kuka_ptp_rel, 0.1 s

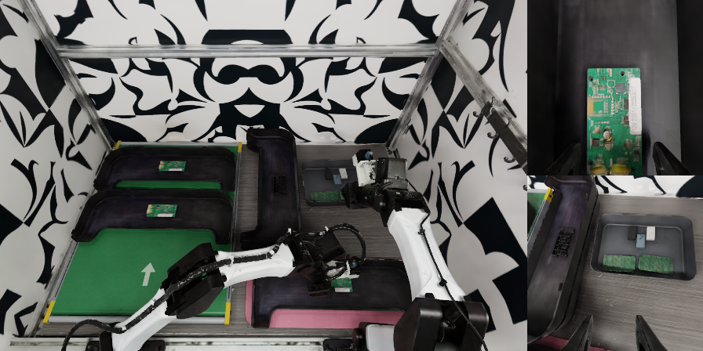R joints -5 78 66 -38 -13 -7, 374 -298 217, 65 17 -74, 16 -98 -9, 37. L joints -66 140 113 -36 11 20, 182 -236 28, -3 -46 -89, -100 0 3, 60. Camera -104 -43 911, 61 -1 -79, -1 -100 1

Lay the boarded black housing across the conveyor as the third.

R: GRIP(36.4)
L: PTP_REL {A1 0.68, A2 -0.03, A3 2.17, A4 -1.83, A5 0.76, A6 0.71}
L: GRIP(59.6)
